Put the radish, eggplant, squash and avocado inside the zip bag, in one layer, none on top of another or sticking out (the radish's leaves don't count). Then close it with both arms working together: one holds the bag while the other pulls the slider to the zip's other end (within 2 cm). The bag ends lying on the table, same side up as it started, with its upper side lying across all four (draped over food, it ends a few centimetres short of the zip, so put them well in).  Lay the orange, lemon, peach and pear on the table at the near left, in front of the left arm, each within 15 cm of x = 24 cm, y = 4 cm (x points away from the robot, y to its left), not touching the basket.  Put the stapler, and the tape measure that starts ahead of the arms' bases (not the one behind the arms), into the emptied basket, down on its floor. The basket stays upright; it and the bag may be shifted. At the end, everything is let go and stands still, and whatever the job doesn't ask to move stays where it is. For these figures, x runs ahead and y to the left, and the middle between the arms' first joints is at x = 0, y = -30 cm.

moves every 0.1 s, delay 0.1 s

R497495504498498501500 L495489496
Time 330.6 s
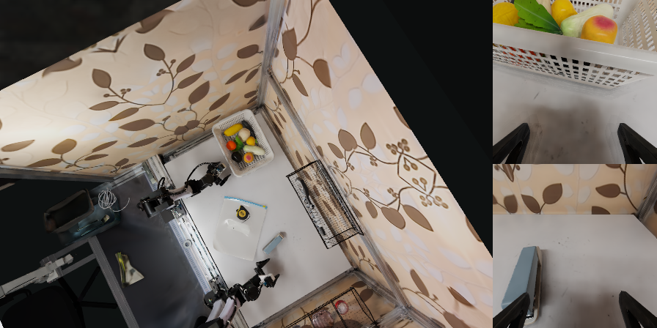C584 R539829143581530550552501415094 L467843281563558552565498424093

R495490508496496501500 L491478492
R491487515492492502500 L488464490
R489486524489488501500 L487456491
R484493530484484503500 L489456493
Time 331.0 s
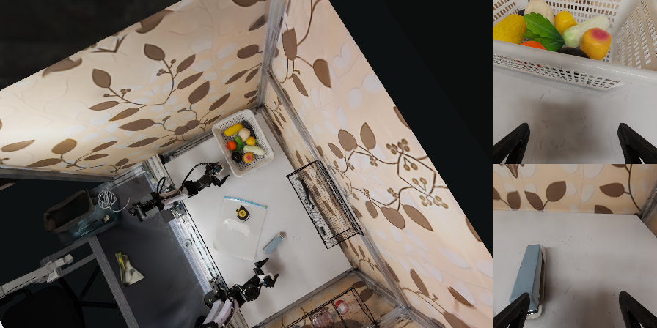C584 R537826146578533553557497418094 L464833279565555553565497424093

R479501532481482505500 L493454496499499503500
R475504535478480506500 L504454503496499506500
R473503537476478505500 L510457508493500509500
R471503538475477505500 L521472515488501513495
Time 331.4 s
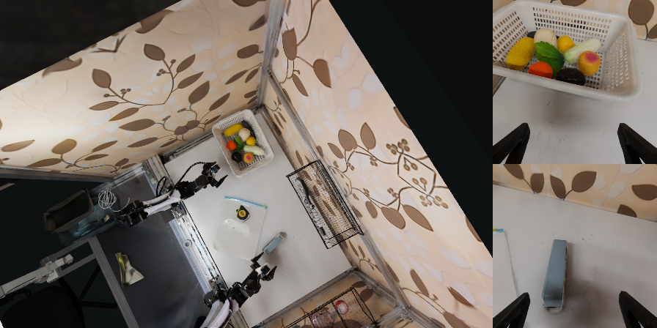C584 R530825157565547560573486433094 L466816280564557552565497424093

R471505538473476505500 L527488517483502516495
R469509537471476505500 L529503519480502518490
R468510537470475505500 L529507518480503518491
R466509536470474505500 L528503516481503516493
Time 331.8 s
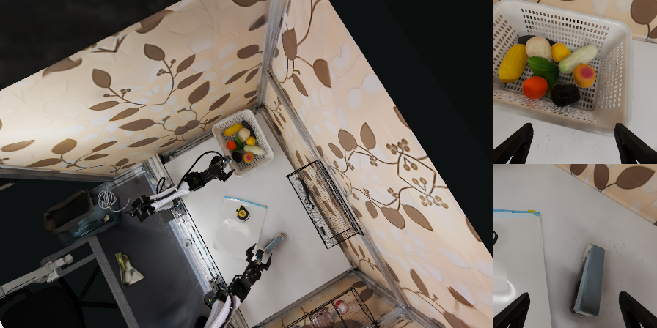C584 R522824172546564562588475460094 L478813287555573540563494423082

R466509536470474505500 L526500516482503514500
R465509535470473504500 L522500514483502513500
R464510533470472504500 L519502512483502513500
R464510531470472503500 L516503510484502513500
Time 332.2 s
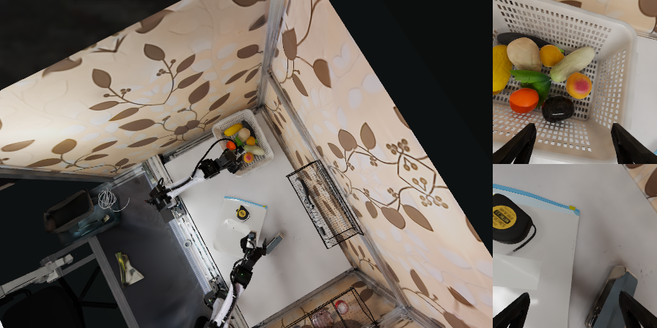C584 R513825188528580553596472493094 L490812294548584527563489423080

R465509529471472503500 L513503508485502513500
R465509525472473502500 L509504506486502512500
R466508522472474502500 L506503505487502512500
R468508517473476502500 L501504502489502511500
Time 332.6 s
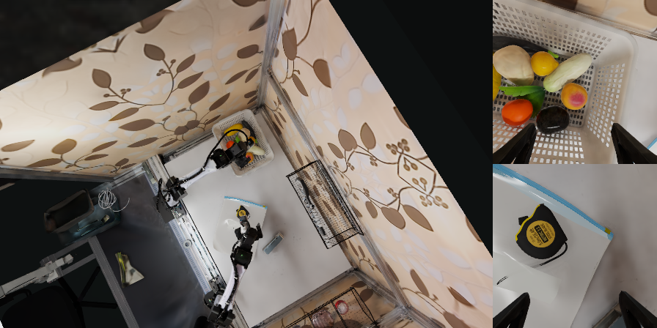C584 R504826203514591539593474526094 L499811299541590516563486423080

R470508514474477503500 L496504500491501509500
R473508507475479503500 L490505496493501508500
R474508504476481503500 L489503496495501506500
R477507498478484502500 L491502498497501504500
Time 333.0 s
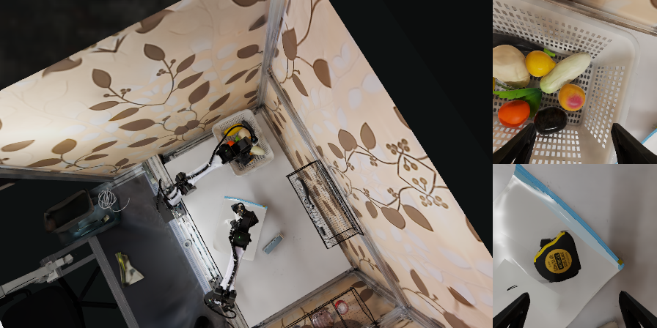C584 R498827214507597525585481549094 L500812299536593511563485424079

R479507494480486502500 L493502500498501503500
R483506488483490502500 L494502501
R487505485485492502500 L495501502
R490505483488495502500 L496501502
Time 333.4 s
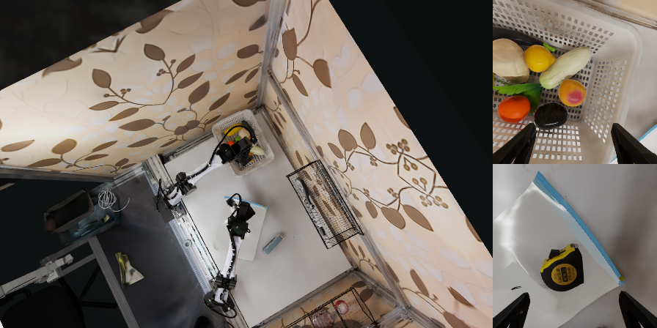C584 R494827218504599516579487560094 L498812299534594509563485424079

R492504484490497502500 L498500501
R492504486492498502500
R493503488493498501500
R493504490494498501500
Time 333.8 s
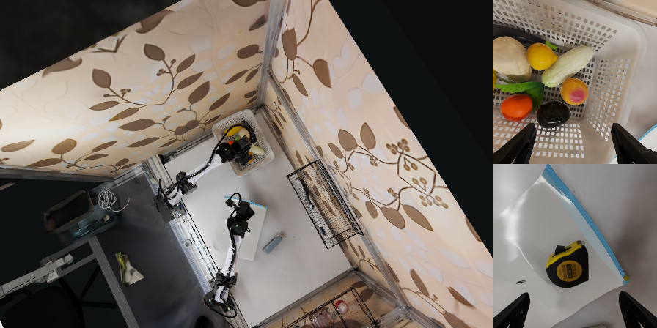C584 R494827216503599512578490562094 L498812299533594509563485424079

R494503491495499501500
R496503494496499501500
R499501496
hold
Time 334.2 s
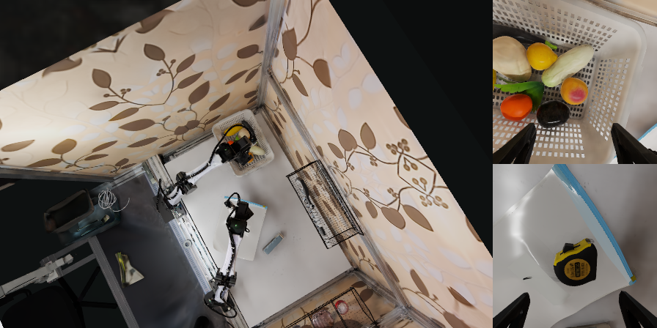C584 R492828214502600508577493563094 L498812299533594509563485424079

hold
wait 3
R502510503500500500500 L502511499499500501500
R503521506498500500500 L504522498497500503500
R503533504495501501500 L507540496496501506500
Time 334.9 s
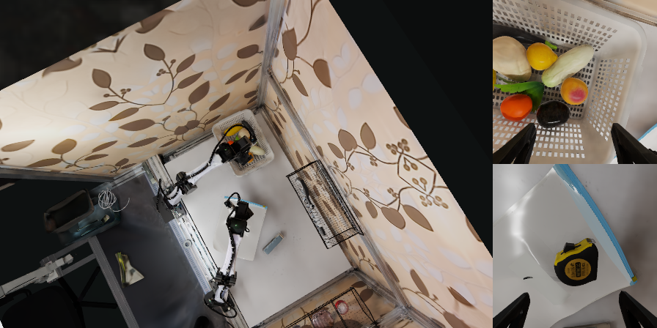C584 R492829214502600507577494563094 L498813299533594508563485424079

R503542503493501502500 L508556494494501509500
R503536503494501501500 L509560494494501509500
R503527503496501501500 L508556494495501508500
R503516504 L508547494496500506500
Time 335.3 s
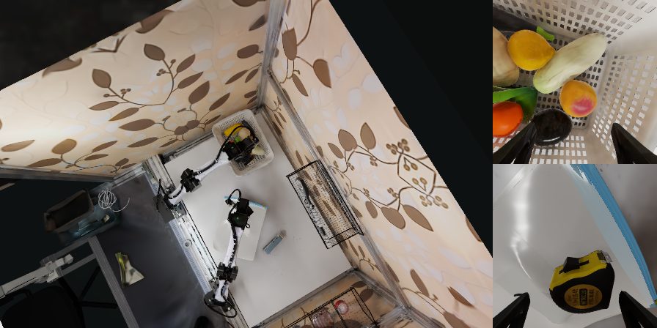C584 R492842214500600498577501564094 L500830299524597502563486424079

R503511504 L508540495498500505500
R503506503 L507534496498500504500
R502505502 L506530497499499503500
R502505499499501500495 L505522497
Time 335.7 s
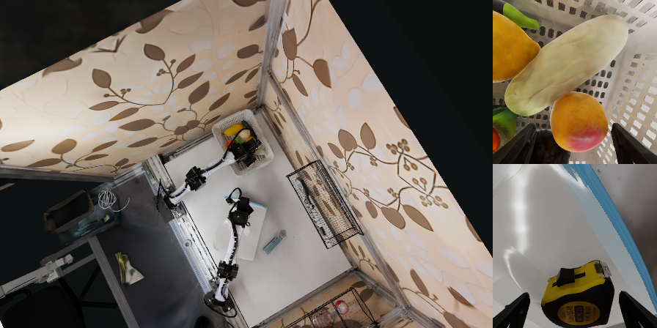C584 R492843215500600499577500564094 L501840298520598499563486424079

R502506498498501500495 L505514498500499501500
R502506498498501500490 L502509497
R502505498499501500490 L500509497
R502502498499501500490 L501506497500499501495
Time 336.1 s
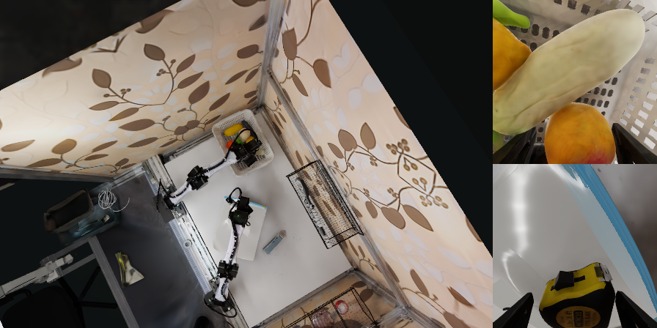C584 R492845215500600498577501564082 L502844298519598498563486424079

R501500499500500500490 L501504497500499501495
R501500499500500500490 L501503497500499501490
R500500499500500500490 L500504497500499501490
R500500499500500500490 L500503497500500501490
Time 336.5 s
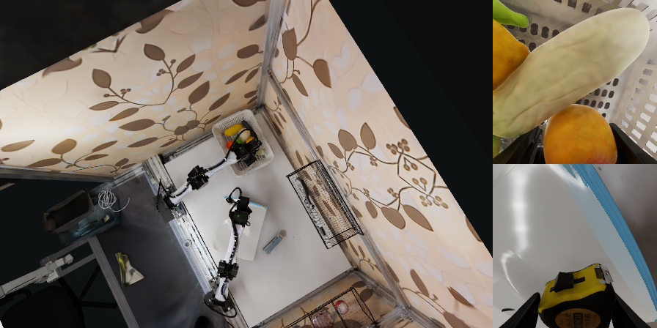C584 R492845215500600499577501564070 L503844298520598499564486424067

R499500499499500501490 L499503498500500501490
R500500499499500501495 L498503499500500501490
R499500499500500500495 L498503500500500501490
R499500499500500500495 L497503500500500501490
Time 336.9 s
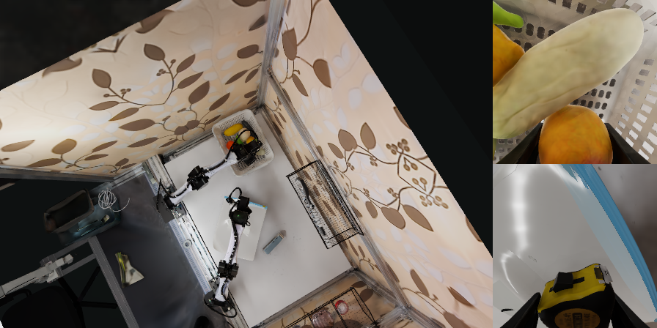C584 R492845215500600499577501564070 L503845298520598499564486424060

R499500499499500500505 L497503500500500501490
L497502500500500501495
L498501500500500501495
L498501500500500501495
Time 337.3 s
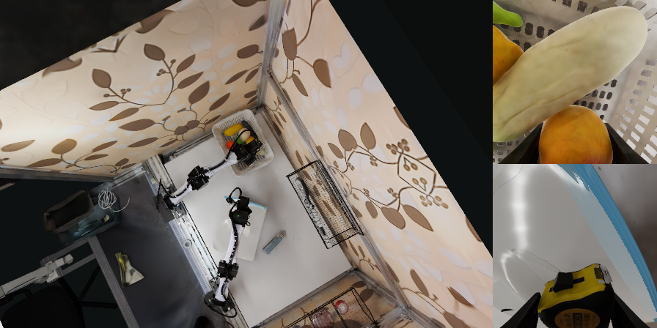C584 R492845215500600498577501564070 L503845298520598499564486424059

L498500500500500501505
L498501500
L498501500
L498500500
L498501500
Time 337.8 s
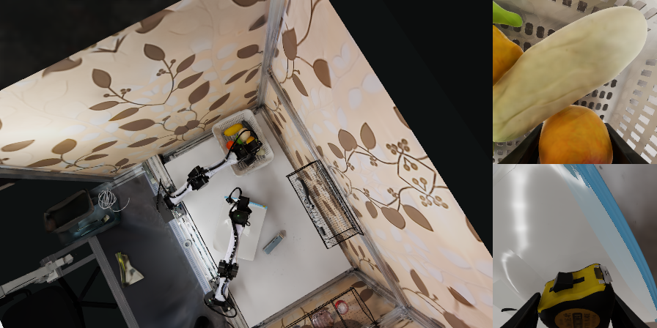C584 R492845215500600498577501564070 L503845298520598499564486424059

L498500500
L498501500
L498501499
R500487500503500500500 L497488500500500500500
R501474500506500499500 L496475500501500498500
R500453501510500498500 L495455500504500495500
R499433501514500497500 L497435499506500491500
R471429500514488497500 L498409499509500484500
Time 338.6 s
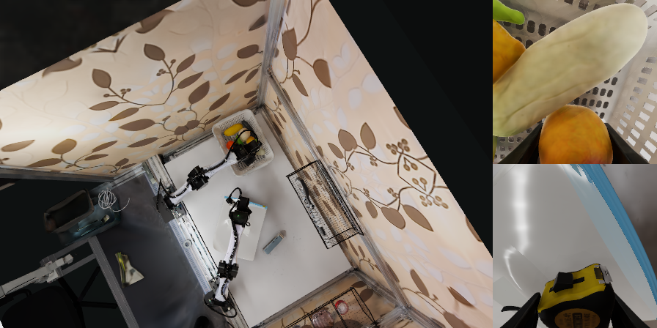C584 R492841214500600499577501564070 L501843297518598499564488424059

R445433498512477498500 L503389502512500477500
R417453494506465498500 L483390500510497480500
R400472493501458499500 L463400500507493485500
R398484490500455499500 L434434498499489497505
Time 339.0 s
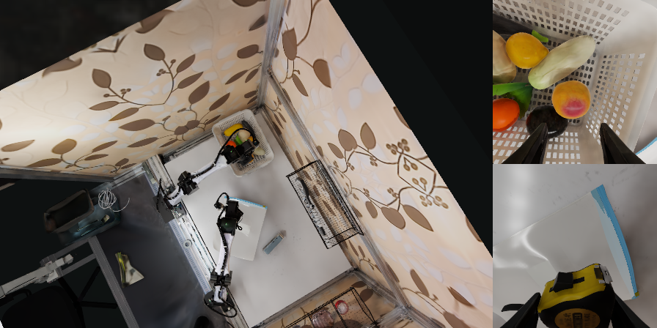C584 R472828213501600504557496582070 L497815296532595508563486424054

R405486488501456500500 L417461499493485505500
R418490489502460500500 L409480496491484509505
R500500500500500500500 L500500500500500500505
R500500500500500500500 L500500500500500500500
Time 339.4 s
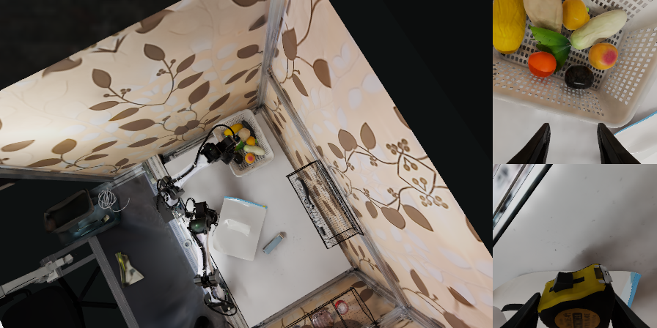C584 R443828209500600500520500598070 L471809297520598506576488436047

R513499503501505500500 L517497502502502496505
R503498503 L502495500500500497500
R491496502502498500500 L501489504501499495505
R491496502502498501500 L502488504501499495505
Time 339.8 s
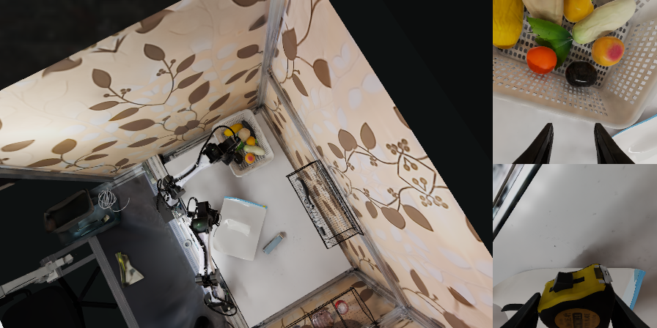C584 R449829209502600499527501596070 L475811296519598505574489433042

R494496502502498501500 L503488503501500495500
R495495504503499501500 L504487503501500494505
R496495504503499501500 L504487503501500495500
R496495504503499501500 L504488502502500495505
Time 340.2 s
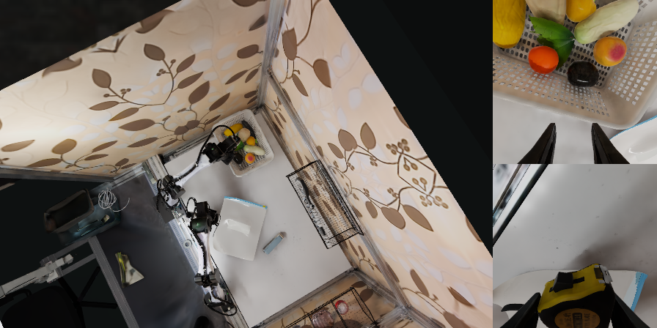C584 R449829209502600498526501596070 L475812296519598505574489434035

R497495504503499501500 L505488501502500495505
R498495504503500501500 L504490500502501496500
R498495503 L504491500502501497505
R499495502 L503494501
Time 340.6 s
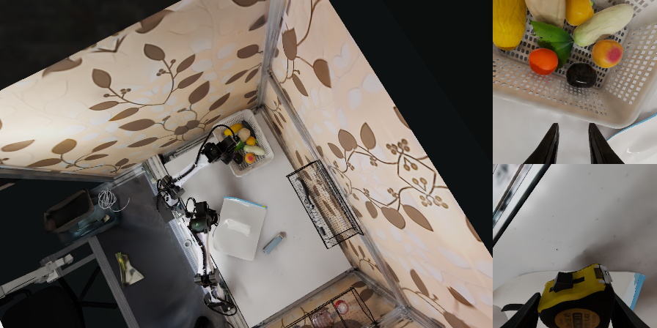C584 R448829210502600499526501597070 L475809296522597506574487434029

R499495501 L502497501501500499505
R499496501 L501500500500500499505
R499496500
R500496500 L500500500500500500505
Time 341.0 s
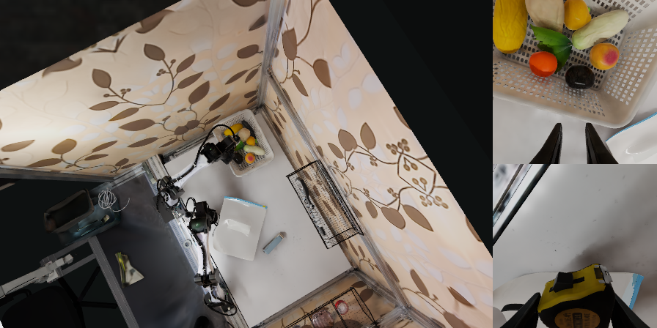C584 R448829210501600500526500597070 L476808297524597507573487433023

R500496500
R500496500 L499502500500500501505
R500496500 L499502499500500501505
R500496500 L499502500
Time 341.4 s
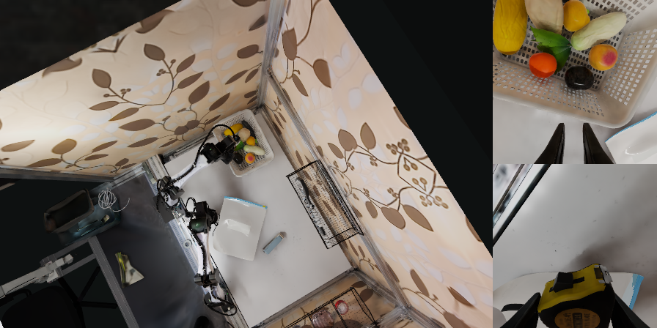C584 R448829210501600500526500597070 L476808297524597507573487433016

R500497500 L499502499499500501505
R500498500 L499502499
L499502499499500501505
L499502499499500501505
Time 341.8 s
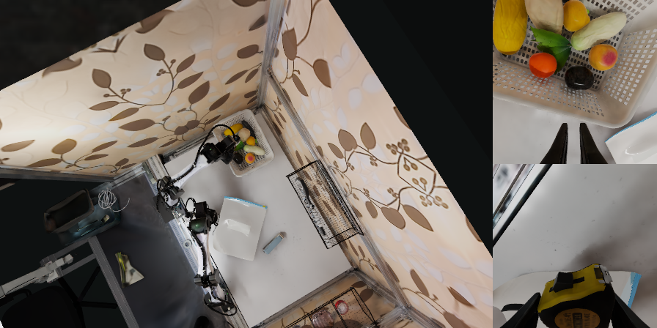C584 R448828210501600501526499597070 L476808297524597507573487433011

L499502499
L499502499500500501505
hold
L499502500500500501505
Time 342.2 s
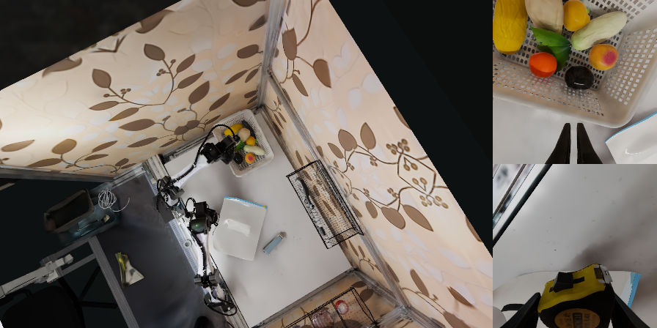C584 R448828210501600501526499597070 L476808297524597507573487433004

L500502499499500500505
hold
L500502499499500500505
hold
